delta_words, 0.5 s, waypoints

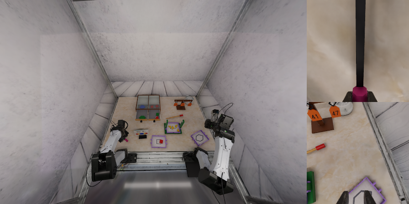R 452 649 339, 19 70 69, 97 -1 -25, 21. L -290 853 278, -15 98 10, 57 0 82, 16. Camera 902, 0 76 65, 100 0 0

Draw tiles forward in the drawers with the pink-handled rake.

R down 2 away 1 tipaway 0 L right 17 up 73 away 32 tipnear 11 cw 8 tipright 3 close 16
